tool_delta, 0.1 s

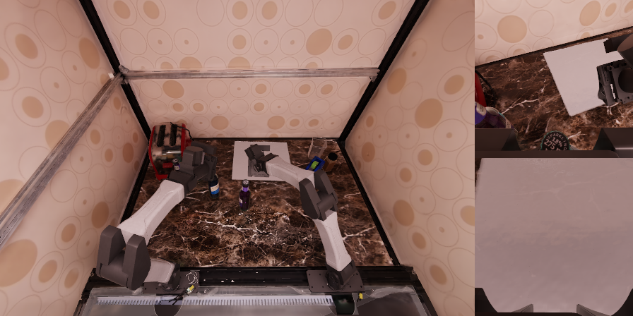R 106 849 593, 4 81 59, 100 -1 -5, 53. L -112 695 503, 31 56 76, 93 -2 -37, 27. Camera 876, 0 77 64, 100 0 0

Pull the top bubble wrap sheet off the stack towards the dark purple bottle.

R493502502500497499499 L528470503510507495473
